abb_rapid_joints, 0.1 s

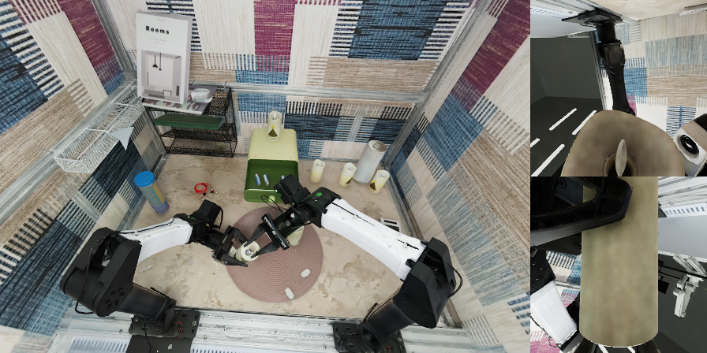R joints 44 92 80 -51 -61 95, 148 48 245, -48 77 -42, -69 -63 -36, 30. L joints -21 83 39 -27 85 -99, 163 65 164, -32 -94 -7, 94 -33 13, 52. Camera -99 6 817, 66 3 -75, 7 -100 1
T_ROB_R: MoveAbsJ [44.2,92.3,79.9,-50.7,-61.5,95.4], vmax, fine, tool0;
T_ROB_R: g_MoveTo 29.9;
T_ROB_L: MoveAbsJ [-21.0,83.1,38.6,-27.1,84.7,-99.5], vmax, fine, tool0;
T_ROB_L: g_MoveTo 51.8;

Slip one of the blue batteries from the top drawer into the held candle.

T_ROB_R: MoveAbsJ [42.9,91.6,82.3,-58.2,-60.8,90.6], vmax, fine, tool0;
T_ROB_R: g_MoveTo 30.3;
T_ROB_L: g_MoveTo 11.0;
